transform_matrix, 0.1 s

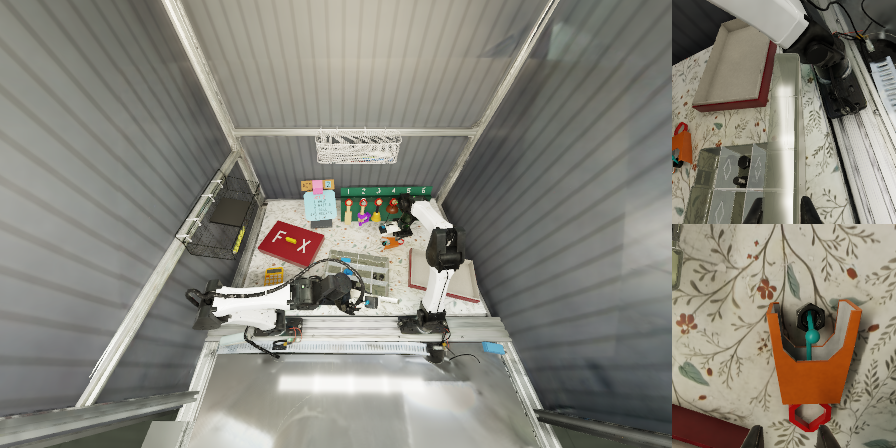R 383 -251 95, -2 12 -99, 99 15 -1, 27. L 51 -52 226, 12 -83 -54, -91 13 -40, 19. Camera -147 49 897, 61 1 -79, -1 -100 -2
right matrix: -0.146 0.989 -0.024 0.383 0.982 0.148 0.121 -0.251 0.123 -0.006 -0.992 0.095; gripper: 0.027
left matrix: -0.404 -0.907 0.118 0.051 -0.540 0.132 -0.831 -0.052 0.738 -0.400 -0.543 0.226; gripper: 0.019

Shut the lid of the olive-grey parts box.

right matrix: -0.127 0.992 -0.017 0.374 0.989 0.128 0.078 -0.263 0.080 -0.006 -0.997 0.107; gripper: 0.030
left matrix: -0.405 -0.906 0.119 0.051 -0.554 0.140 -0.821 -0.050 0.727 -0.399 -0.558 0.221; gripper: 0.000
